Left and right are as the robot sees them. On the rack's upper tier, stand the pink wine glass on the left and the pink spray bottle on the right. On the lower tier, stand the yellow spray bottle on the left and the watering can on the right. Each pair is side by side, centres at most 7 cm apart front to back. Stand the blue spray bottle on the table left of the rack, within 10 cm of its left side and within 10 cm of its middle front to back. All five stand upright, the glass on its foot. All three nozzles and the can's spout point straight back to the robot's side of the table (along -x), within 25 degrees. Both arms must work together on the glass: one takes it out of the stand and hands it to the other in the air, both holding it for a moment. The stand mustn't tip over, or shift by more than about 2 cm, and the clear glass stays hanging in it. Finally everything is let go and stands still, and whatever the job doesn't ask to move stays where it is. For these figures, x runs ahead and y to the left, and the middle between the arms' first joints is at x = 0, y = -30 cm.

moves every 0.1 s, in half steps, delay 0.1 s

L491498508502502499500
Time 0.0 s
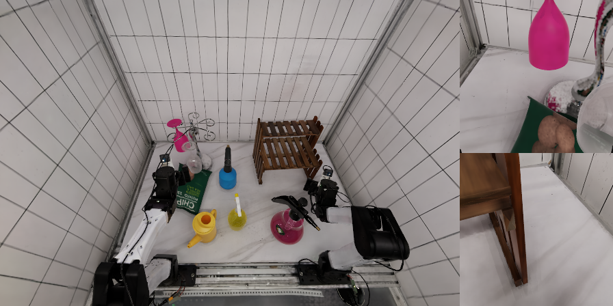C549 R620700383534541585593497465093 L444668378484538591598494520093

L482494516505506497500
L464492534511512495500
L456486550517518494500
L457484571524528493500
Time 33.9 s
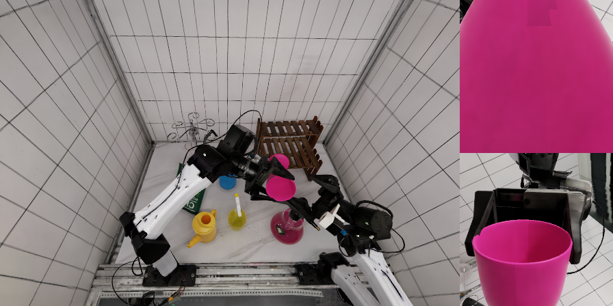C549 R556618326410469530540413528093 L544616323589535471543414528080

hold
L498504501
L498504501
L499504498
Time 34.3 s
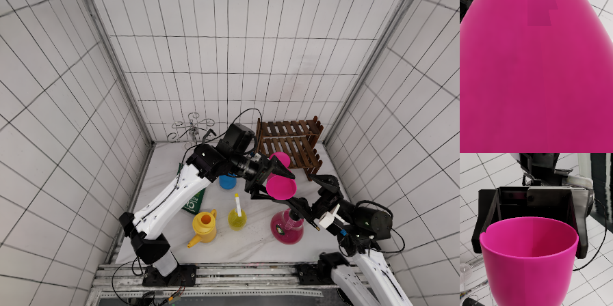C549 R556618326410469530540413528093 L544615323589535472542413527080

L499504498
L498504501
L498504501
L498504501
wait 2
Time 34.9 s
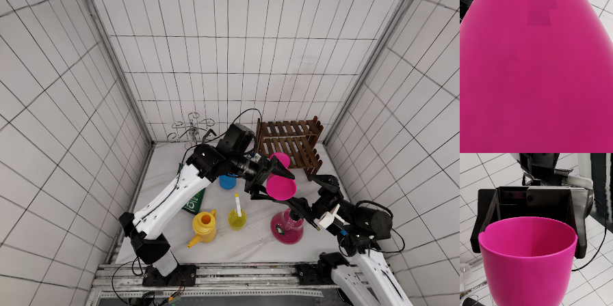C549 R556618326410469530540413528093 L544615323589535471543414527080

hold
R493504504498502501500
R486506508497504502500
R479510515498506504500
R477510524498512504500
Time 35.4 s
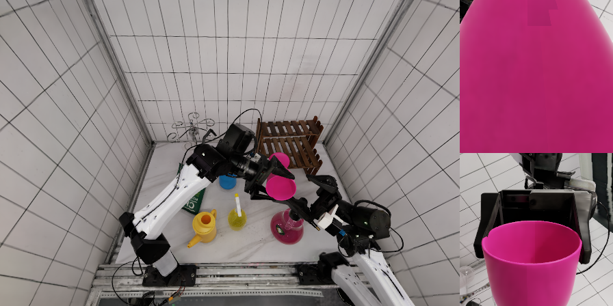C549 R555619325409469529539413530093 L544616323589535472543414527080

R474508530498514504500
R470504535497516502500
R471494537499516503500
R475484532501516502500
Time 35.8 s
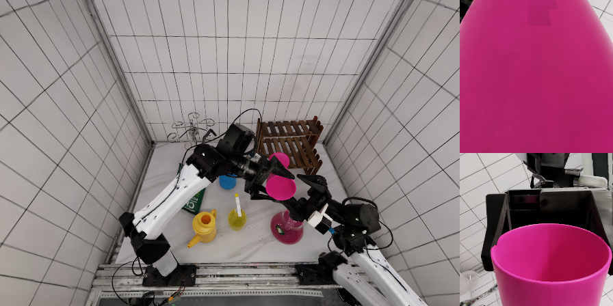C549 R549622327410469530540415533093 L544616323589535472543414527080

R482472525507516503500
R489466516509512504500
R495472510508508502500
R494474509505506501500
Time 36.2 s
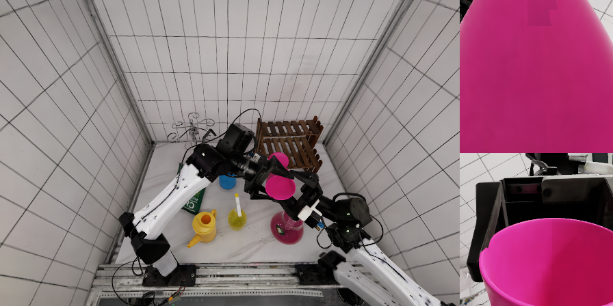C549 R545621331411469534542415533093 L543616324589536472543414528080

R490472504507506503500
R489470502508504502500
R488470503508504502500
R493472504508504502500
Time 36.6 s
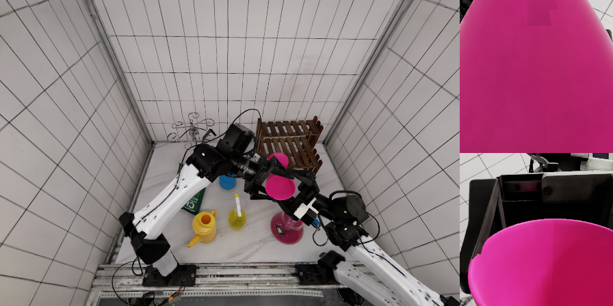C549 R543621332411470535542415533093 L543616324589536472543414528080

R497472499508504502500
R502474496508504502500
R502474496508504502500
R504474495507502503500
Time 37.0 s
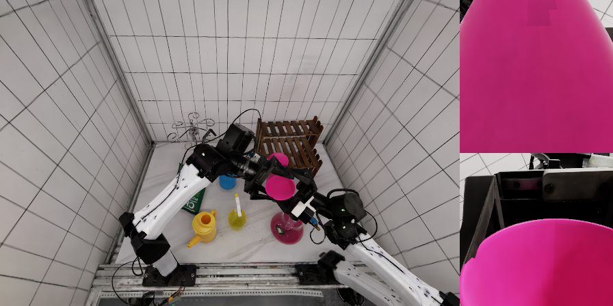C549 R542621333411470535542415532093 L543616324589536472543414528080

R503474493507502503500
R504476495507502503500
R502484496507502503500
R502492499
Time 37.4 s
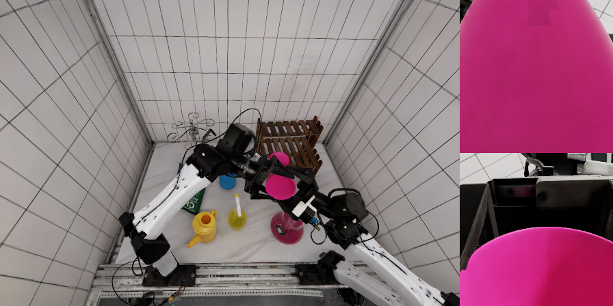C549 R542618333412469535542415530093 L544616324589535472543414527080

R502496499
R502496499
hold
hold
hold
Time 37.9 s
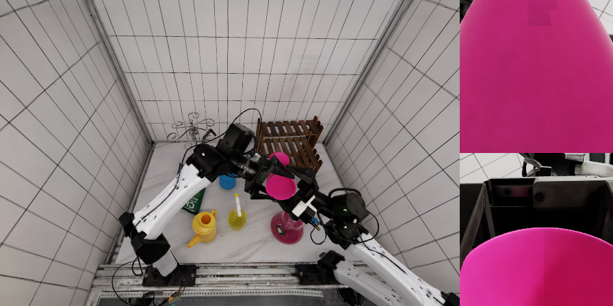C549 R542618333412468536543415529093 L544616324589535472543414527080

hold
R500500500500500500460
R500502500500500500460
R501502502500500500460
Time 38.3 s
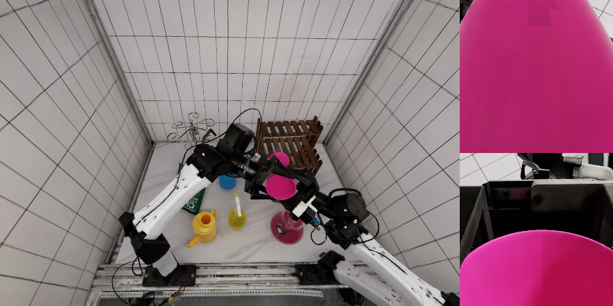C549 R542617333412468535543414529076 L544616324589535472543414527080

R500502500500500500460
R500502500500500500460
hold
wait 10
L500500500500500500514
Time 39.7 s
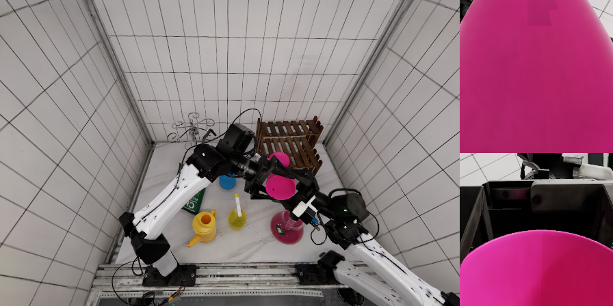C549 R542617333412467535543414529076 L544616324589535472543414527080

L500500500500500500514
L499500498500500500513
hold
hold
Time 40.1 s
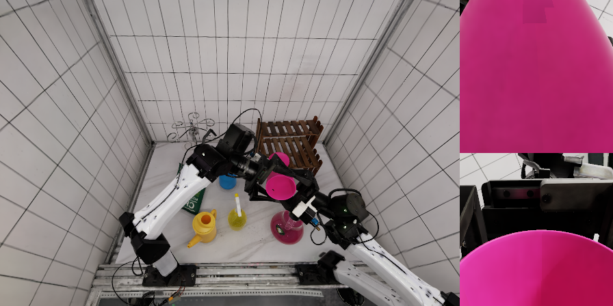C549 R542618333412468535543414529076 L544616324589535472543414527092

hold
L486494504
L471486511
L454478516
L443468521
L456476515
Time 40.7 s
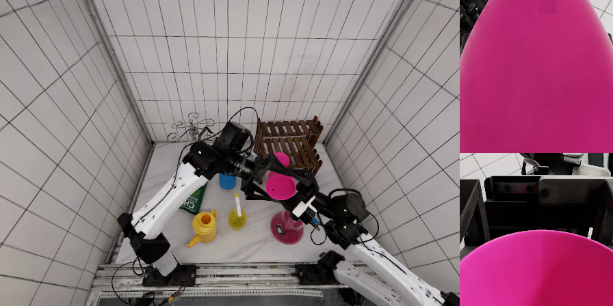C549 R542618333412468535543414529076 L541615324589536471543415528092

L464490510
L471500511
L471500518
L479500515
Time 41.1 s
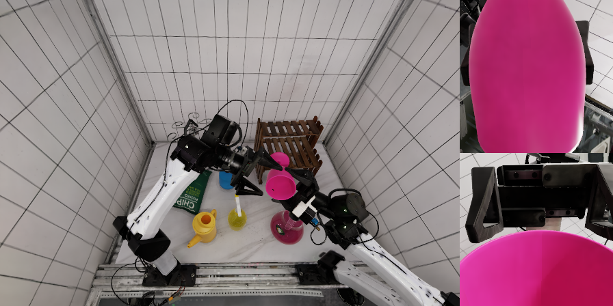C549 R542618333412468535543414529077 L533610326590535473542413527092

L482500513
L486500511
L485500514
L485502514
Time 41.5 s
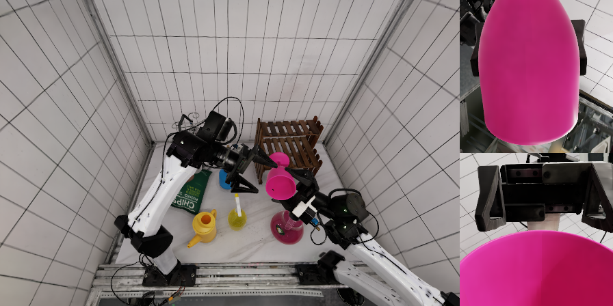C549 R542618333412468535543414529077 L530609326589535472542413527092

L485502514
L485500514
L491502512
L496504512
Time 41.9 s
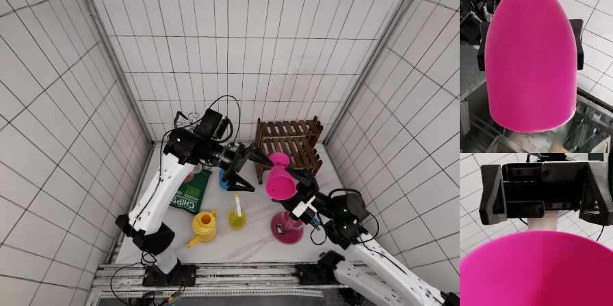C549 R542618333412468535543414529077 L527608327589535472542413526092

L499506510
L501504513
L501504513
L502504515
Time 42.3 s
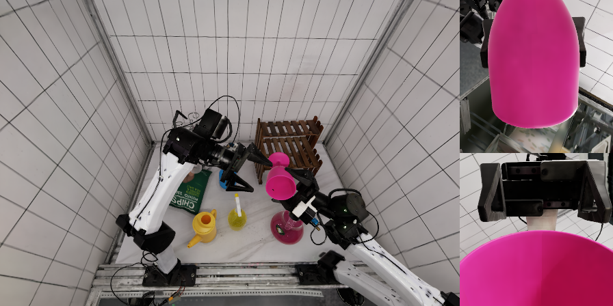C549 R542618333412468535543414529077 L527608327589535472543414527092

L502504511
L501502506
hold
hold
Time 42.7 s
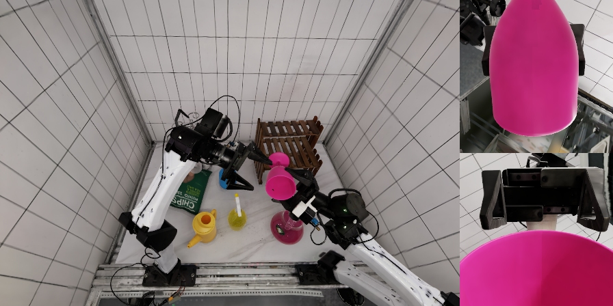C549 R542618333412468535543414529077 L527609329589535471543414527092

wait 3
R503494520494504501490
R503492540489508505490
R507482577477514509490
R512478608469520514490
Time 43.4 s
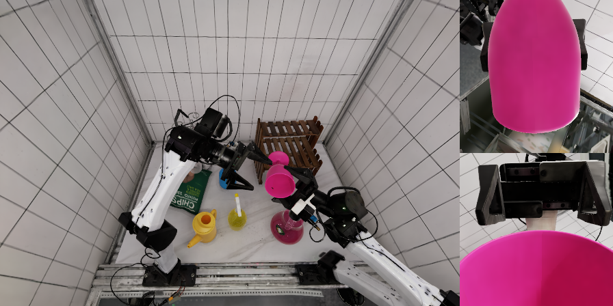C549 R541618336413469537543415531077 L527609328589535471542413527093

R520468633462526523490
R524460643460526527490
R531458650460528531490
R535454650462528533490
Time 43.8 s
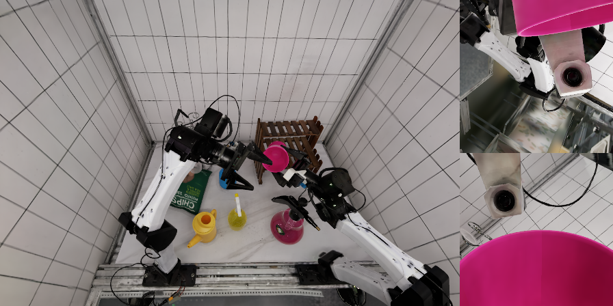C549 R543617359421474555553426541077 L527609328589535471542413527093

R536462651460528534490
R536472654458526535490
R537480656456526536490
R538490657455526537490
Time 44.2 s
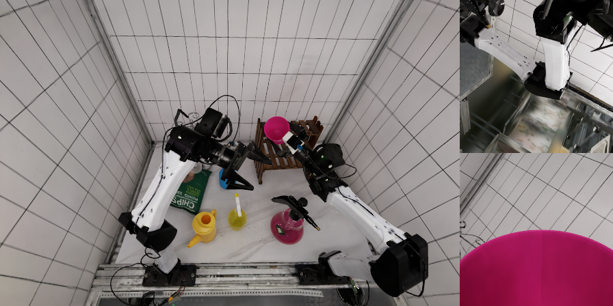C549 R547611384434475571569442544077 L527609328589535471542413527093

R540498658455528537490
R543504659455528537490
R544514653454530540490
R546524648454530540490
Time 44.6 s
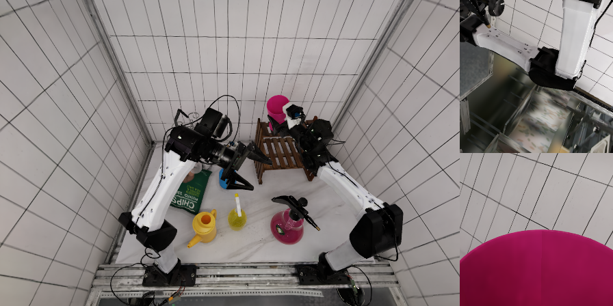C549 R552608410449481584583464543077 L527609328589535471542413527093

R539536626455528537490
R535544607458526535490
R526550578460522531490
R520552556465520526490
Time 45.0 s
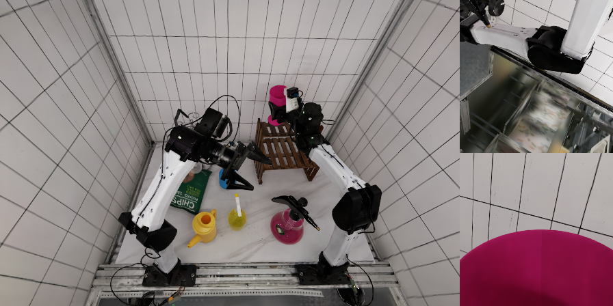C549 R556612430463492593593486535077 L527609328589535471542413527093

R515552533473514521490
R509550518483508515490
R505548511490504511490
R501554509494502506490
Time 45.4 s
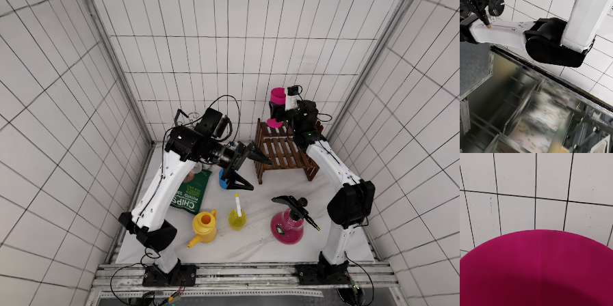C549 R559618434471501596596498529077 L527609328589535471542413527093

R500550507
R500536504503500505490
R500518500506500506490
R500518500
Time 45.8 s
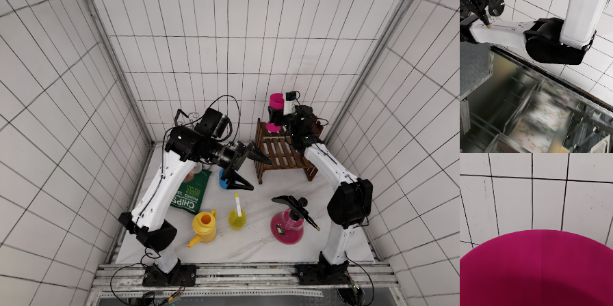C549 R559624435472502596596499528077 L527609328589535471542413527093

R499518498
R499518498
R499518498
R499518498
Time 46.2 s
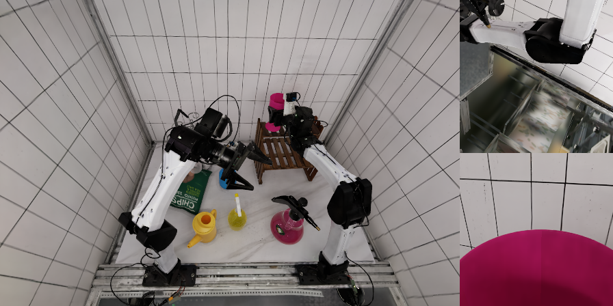C549 R559624435472499596596500528077 L527609328589535471542413527093

R499518498494498501490
R499518498493498500490
R497516499493498500490
R497518499495498499490
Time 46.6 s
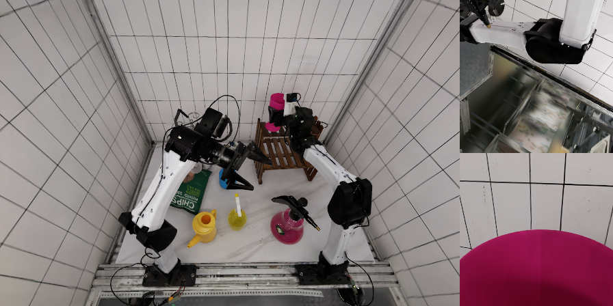C549 R559624435472499596596500528077 L527609328589535471542413527093

R498516501495498499490
R498516501495498499490
R497516502495498499490
R496516500495498499490
